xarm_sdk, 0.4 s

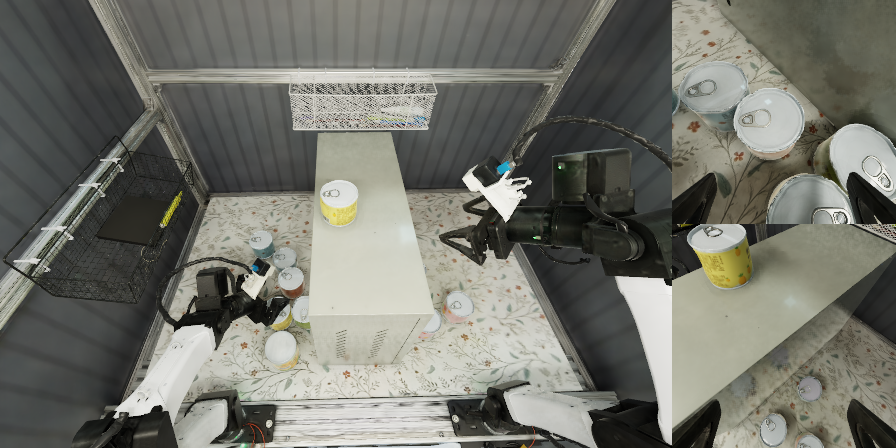R 264 -169 405, 55 61 -57, 75 -67 0, 90. L 284 226 96, 57 -56 -60, -65 -76 9, 91. Camera -51 60 794, 63 -1 -77, -2 -100 -1
right.set_servo_cartesian([264.2, -169.1, 404.9, 179.9, -55.0, 48.4])
right.set_gripper_position(839)
left.set_servo_cartesian([283.7, 226.2, 95.7, 171.6, -52.6, -33.9])
left.set_gripper_position(850)

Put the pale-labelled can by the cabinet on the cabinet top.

right.set_servo_cartesian([250.9, -200.4, 362.3, 183.2, -52.8, 51.3])
right.set_gripper_position(848)
left.set_servo_cartesian([315.3, 229.4, 108.7, 178.3, -52.7, -26.2])
